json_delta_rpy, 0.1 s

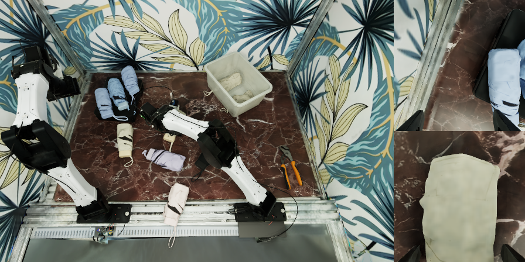R 382 51 24, 44 -16 -88, -29 -96 2, 82. L 439 462 201, 40 15 -91, 34 -94 0, 71. Camera -98 -43 881, 47 -2 -88, -1 -100 1

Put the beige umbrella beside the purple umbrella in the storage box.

{"left": {"grip": 0.77}}
